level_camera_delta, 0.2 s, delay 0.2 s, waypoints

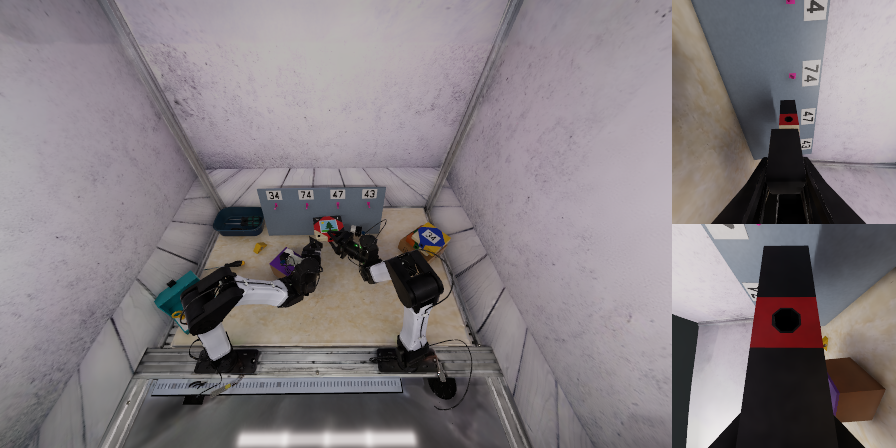R -26 707 553, -80 2 60, -5 99 -10, 30. L -89 705 506, 6 12 99, 6 -99 11, 30. Camera 893, 0 75 66, 100 0 0

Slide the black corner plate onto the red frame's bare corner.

R500501500500500500470 L502495504500501499493
